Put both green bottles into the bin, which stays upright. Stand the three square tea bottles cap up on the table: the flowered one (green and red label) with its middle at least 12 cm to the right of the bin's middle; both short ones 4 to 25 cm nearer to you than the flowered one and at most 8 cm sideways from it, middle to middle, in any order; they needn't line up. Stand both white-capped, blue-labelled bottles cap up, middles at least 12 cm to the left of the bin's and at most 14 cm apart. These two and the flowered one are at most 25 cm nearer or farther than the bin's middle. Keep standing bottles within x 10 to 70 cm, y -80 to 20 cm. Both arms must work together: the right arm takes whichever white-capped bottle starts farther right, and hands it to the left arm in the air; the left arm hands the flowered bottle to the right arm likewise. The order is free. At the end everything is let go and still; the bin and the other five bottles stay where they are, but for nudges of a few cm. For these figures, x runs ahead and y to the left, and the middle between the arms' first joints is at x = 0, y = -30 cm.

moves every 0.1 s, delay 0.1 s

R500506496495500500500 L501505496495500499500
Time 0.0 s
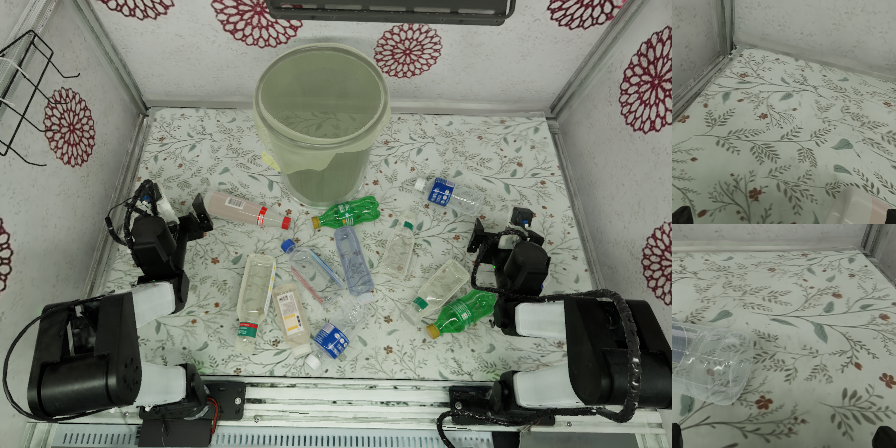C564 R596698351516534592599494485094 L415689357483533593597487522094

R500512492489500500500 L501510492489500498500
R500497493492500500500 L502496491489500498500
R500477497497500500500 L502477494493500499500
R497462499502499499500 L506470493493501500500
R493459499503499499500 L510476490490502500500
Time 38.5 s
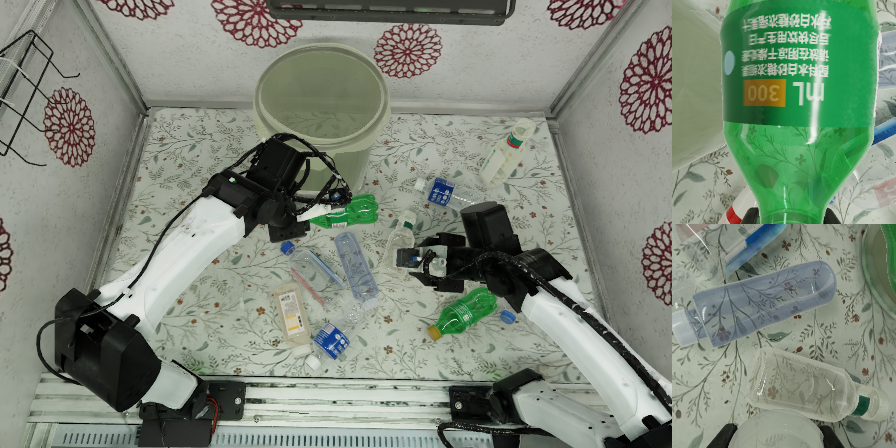C564 R542680322444576534509465593039 L486673341528591532519527406029

R510463522509512528490 L494444494506509497490
R514463521510511528490 L492444494507508497490
R518462520510511528490 L489444498508508497490
R520460520511511528490 L489446499508507498490
R523460519512511527490 L488447503508507498490
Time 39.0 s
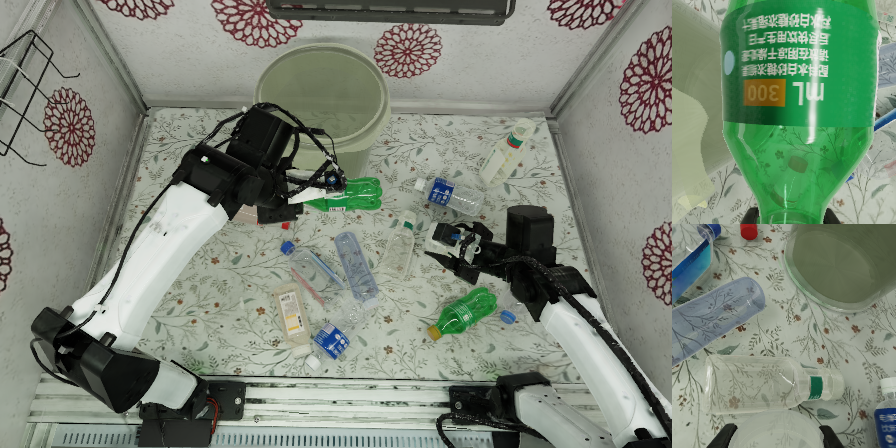C564 R551676330435556551540469586039 L485654342532587537511536407029

R525459518513511526490 L489451507509507499490
R527459516514511524490 L489458514509506500490
R528458515515510523490 L488463517509506501490
R518461509514506517490 L491474512506504500490
R520461508515506516490 L489475516508504501490
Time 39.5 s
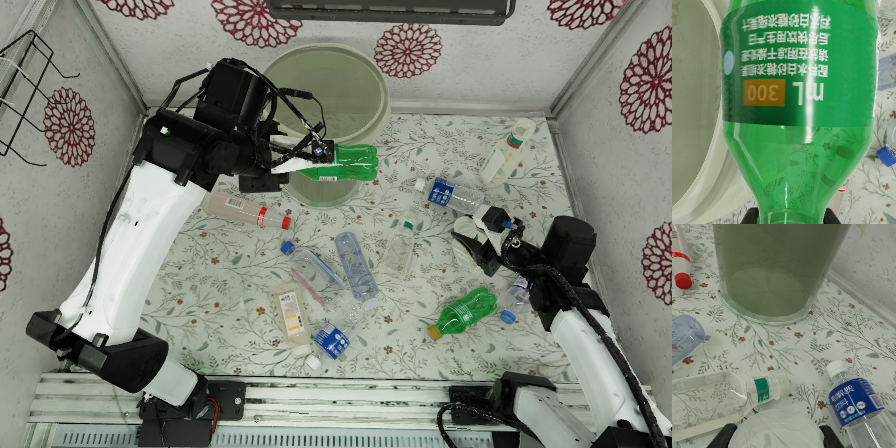C564 R565671337436534569566478572039 L481637349534582547505548412029

R525462507515508516490 L488475520509503502490
R521467505513507513490 L490476519509502501490
R526468505514508513490 L487478525510501502490
R529467505515510513490 L484480528511501504490
R523472502513507510490 L486482524510500503490
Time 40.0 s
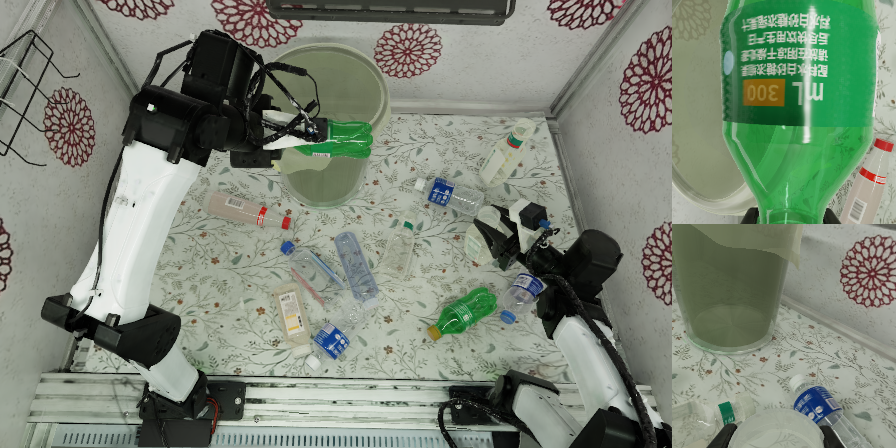C564 R574666340440518578577484562039 L479631356533579552502555416029

R524477501513508509490 L485485527510499505490
R525481500514508508490 L484485531512499506490
R523497499511508506490 L482484540514499507490
R518501498510506504490 L480488542514498508490
R508493498511503500490 L485488532511499506490
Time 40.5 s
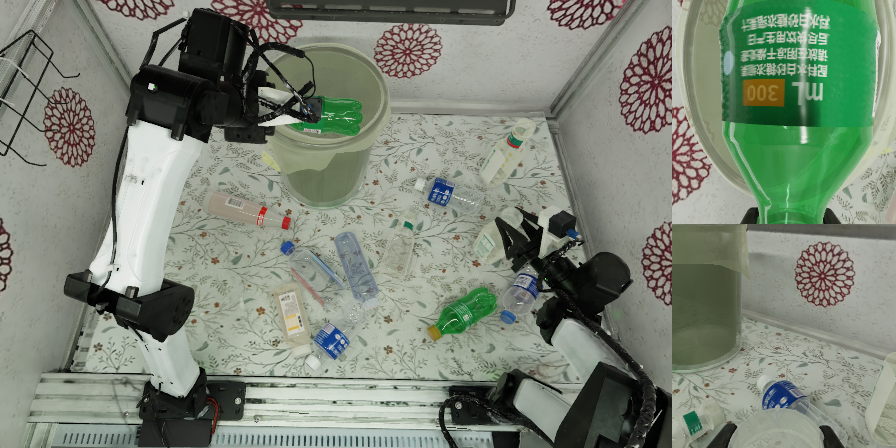C564 R587669341452506588587496548039 L474629370526575561497564423029

R504492499511501498490 L488488528511499505490
R502492499510501497490 L489486525511499504490
R501498499508500497490 L488486523510499504490
R501495498507500498490 L489486520509498502490
R501493499506500498490 L491487516508498501490
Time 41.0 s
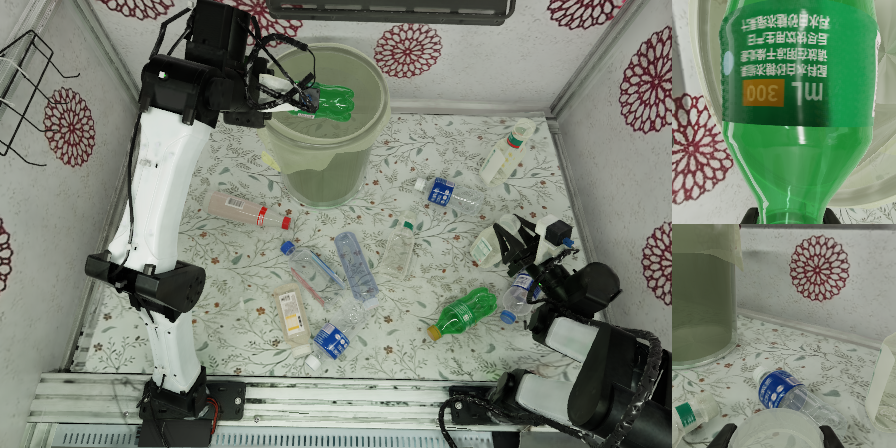C564 R588675341453503588588497547039 L472629379520572566492569428029

R501493498506500498490 L492489511506499500490
R501495498504500498490 L493488511507499500490
R501498499503500499490 L493488512507499499490
R501497499503500499490 L493489512506499499490
R501498499 L493490512505498499490
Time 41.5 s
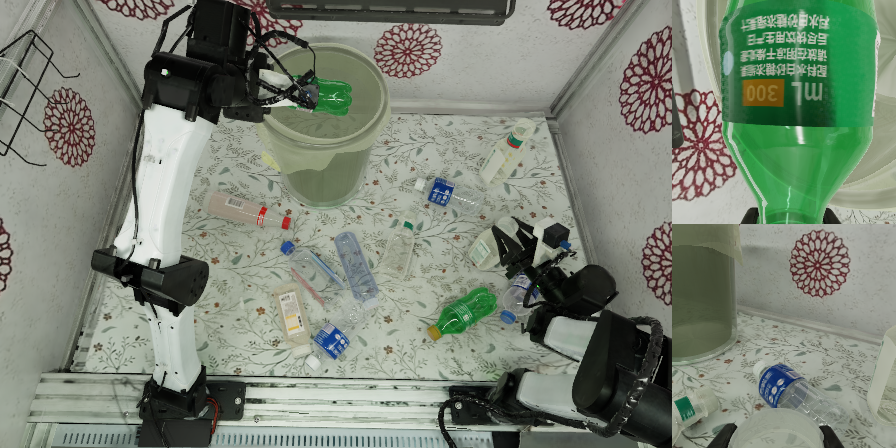C564 R588677341453503588588498547039 L471629382519571568490571430029

R501499499502501499490 L493491511505498499490
R501498499 L493492506504499499490
R501498499 L492491502503499499490
R501498499 L493488502504499499490
R501498499 L493485502505499499490
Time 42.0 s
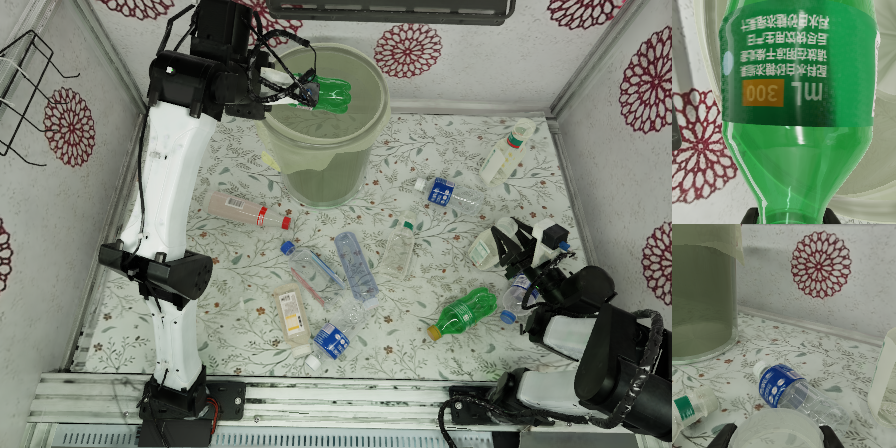C564 R588678341453503588588497547039 L471631385518571569490571430029

R501498499 L494486502505499499490
R501498499 L495488502504499499490
R501498499 L497489501504499499490
L499490500504500499490
L500493499
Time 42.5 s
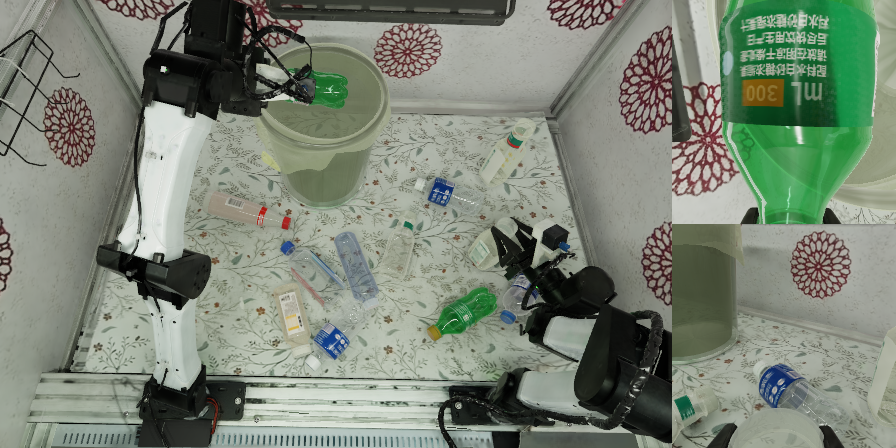C564 R588678340453503588588497547039 L470629386517569571491573432029

L499494498
L499493498
L499496498
L500499498
hold
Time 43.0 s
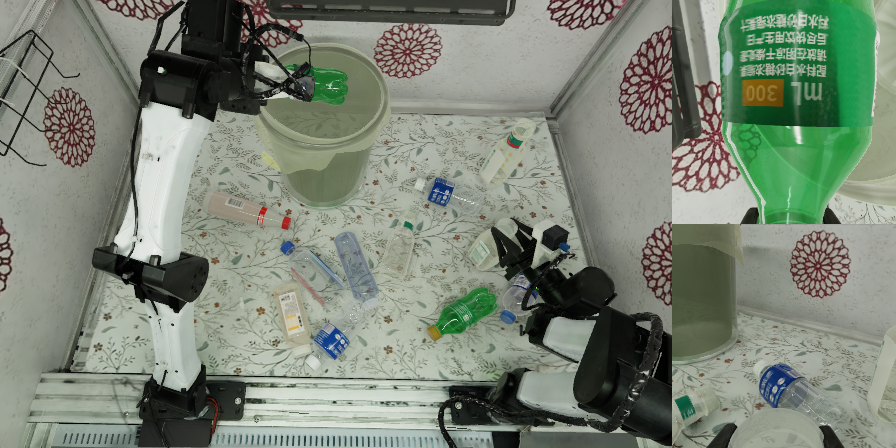C564 R588678340453503588588497547039 L469627385518567572491574434029

L501502500
L501502501
L501502501
L501502501
L501503501
L501504501
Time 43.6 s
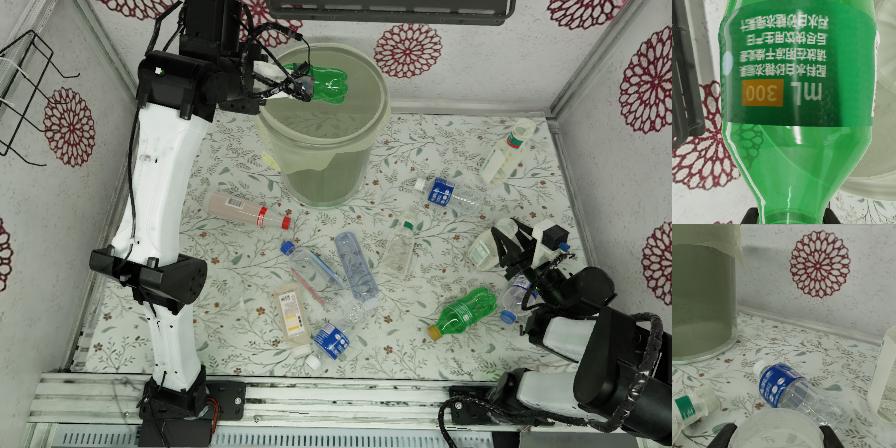C564 R588678340453503588588497547039 L469626385518566573491575434029

L501504501
L501504501
L501506501
L501509501497500500490
L500508501
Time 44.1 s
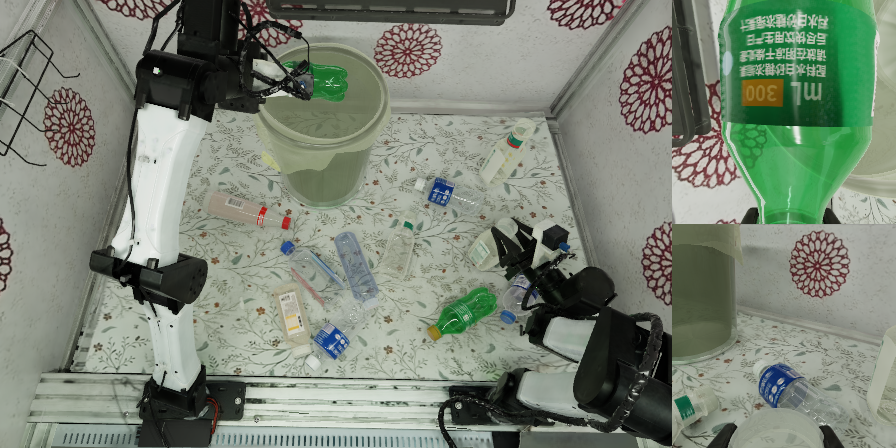C564 R588678340453503588588497547039 L469625385518565574492576435029

L500506500
hold
hold
hold
hold
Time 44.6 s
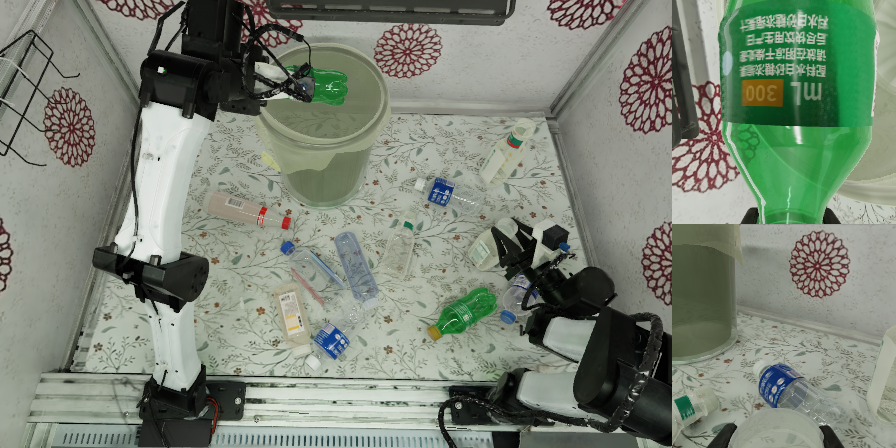C564 R588678340453503588588497547039 L469628385518567572491574433029

L500497499
L500496499
L500495499
L500495499
R500499500501500500538 L499496501502500501490
R500499500501499500538 L499496503503500504490
